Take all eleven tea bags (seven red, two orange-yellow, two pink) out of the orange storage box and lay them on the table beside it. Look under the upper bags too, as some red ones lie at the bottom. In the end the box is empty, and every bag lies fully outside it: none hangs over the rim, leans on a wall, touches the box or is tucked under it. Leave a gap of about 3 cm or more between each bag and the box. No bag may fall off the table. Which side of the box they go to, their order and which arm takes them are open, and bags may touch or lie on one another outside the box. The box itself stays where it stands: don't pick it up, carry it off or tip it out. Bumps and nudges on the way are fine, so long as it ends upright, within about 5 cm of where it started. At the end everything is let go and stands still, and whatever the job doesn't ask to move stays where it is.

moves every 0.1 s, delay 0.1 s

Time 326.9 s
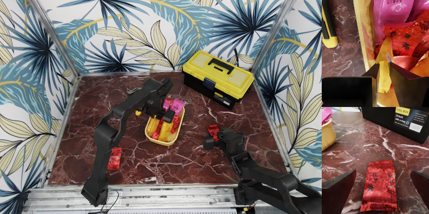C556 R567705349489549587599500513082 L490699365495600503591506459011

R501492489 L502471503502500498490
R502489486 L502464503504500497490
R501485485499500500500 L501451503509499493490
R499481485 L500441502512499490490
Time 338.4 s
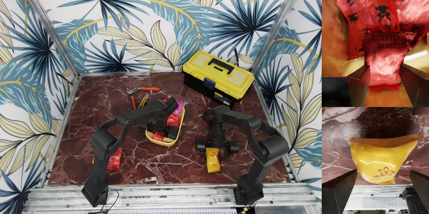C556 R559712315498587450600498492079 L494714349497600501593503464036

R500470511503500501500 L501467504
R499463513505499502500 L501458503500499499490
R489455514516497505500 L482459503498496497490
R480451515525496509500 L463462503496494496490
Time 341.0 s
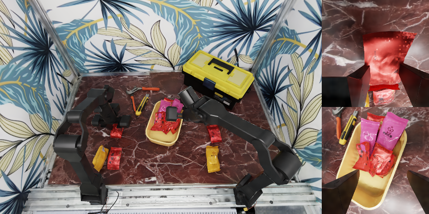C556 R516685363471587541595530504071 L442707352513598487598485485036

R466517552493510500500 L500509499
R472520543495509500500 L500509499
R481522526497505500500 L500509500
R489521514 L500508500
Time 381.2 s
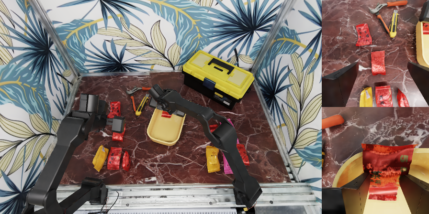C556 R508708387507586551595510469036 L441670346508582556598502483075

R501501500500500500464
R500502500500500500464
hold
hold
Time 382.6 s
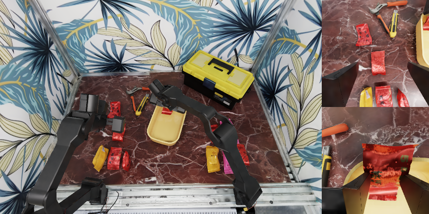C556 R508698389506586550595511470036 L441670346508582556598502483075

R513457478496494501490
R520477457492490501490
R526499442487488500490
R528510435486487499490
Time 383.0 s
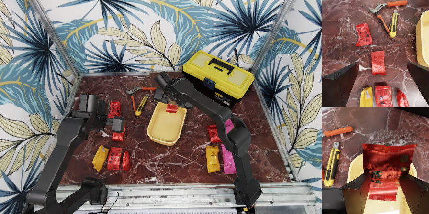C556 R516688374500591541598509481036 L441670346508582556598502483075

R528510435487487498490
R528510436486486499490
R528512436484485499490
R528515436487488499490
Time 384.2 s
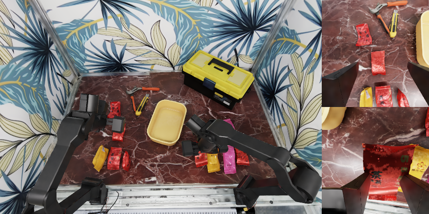C556 R541700320493600507599506511036 L441670346508582556598502483075

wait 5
R500507500
R500515500
R501520501
R500520500
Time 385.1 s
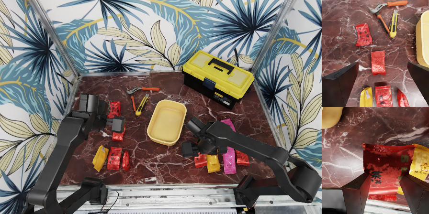C556 R541704319493600507599506511036 L441670346508582556598502483075

R499517500
R500514500
R500512500
R500511501
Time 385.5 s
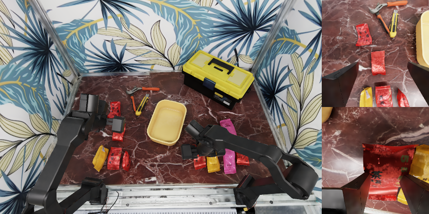C556 R541710319493600507599506511036 L441670346508582556598502483075

R500507500
R500503500
hold
hold
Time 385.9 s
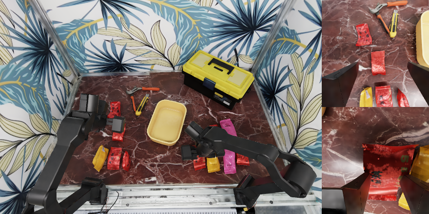C556 R541712319493600507599506511036 L441670346508582556598502483075

R500500500500500500534
R500500500500500500534
R500500500500500500532
R500500500500500500511
hold
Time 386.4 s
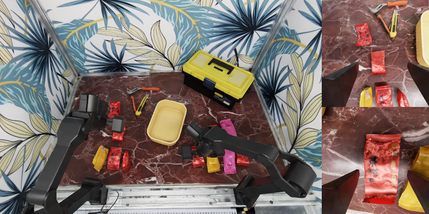C556 R541712319493600507599506511071 L441670346508582556598502483075

hold
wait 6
R500492499
R501484499
R502471500
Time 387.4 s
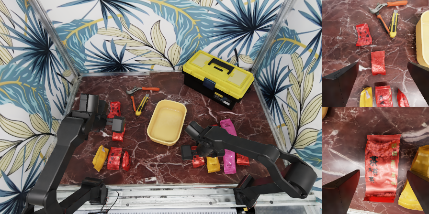C556 R541709319493600507599506511071 L441670346508582556598502483075

R505464499501500500500
R511455507506500500500
R517452513511500500500
R529455524517499499500
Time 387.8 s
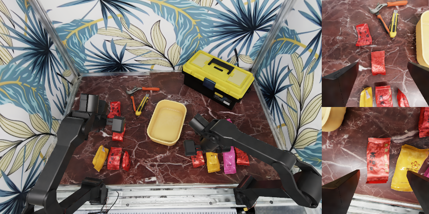C556 R544695321493599512599506511071 L441670346508582556598502483075

R539460532521499499500
R546465537522499499500
R547467538522498499500
R541472534519498499500
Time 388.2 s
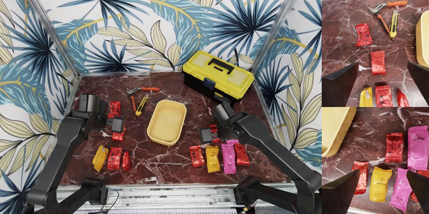C556 R562678336493591541599501514071 L441670346508582556598502483075

R536476529516499499500
R525483520511499499500
R518486515508499499500
R507493507504499500500
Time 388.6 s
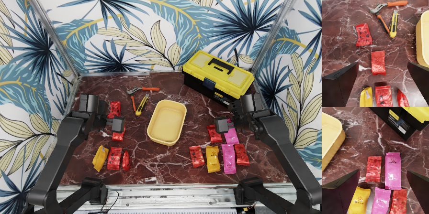C556 R573671345493583556599498516071 L441670346508582556598502483075

R502497503
hold
hold
hold
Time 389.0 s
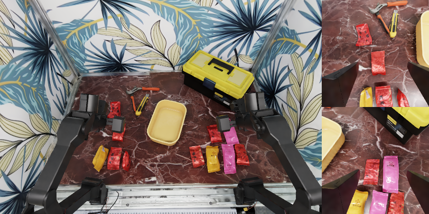C556 R573670346492582557599498516071 L441669346508582556598502483075

hold
hold
hold
hold
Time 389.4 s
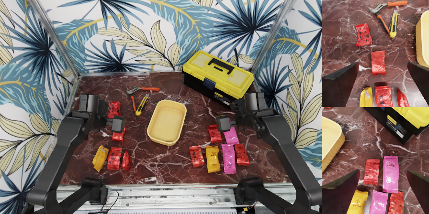C556 R573670346492582557599499516071 L441669346508582556598502483075

hold
hold
hold
hold
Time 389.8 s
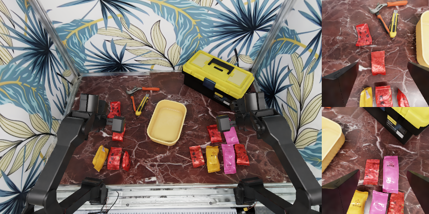C556 R573670346492582557599499516071 L441669346508582556598502483075

hold
hold
hold
hold
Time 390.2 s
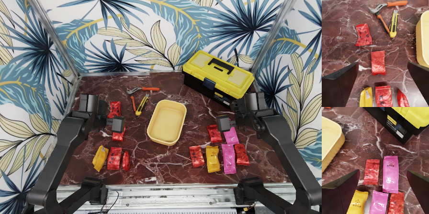C556 R573670346492582557599499516071 L441669346508582556598502483075

done
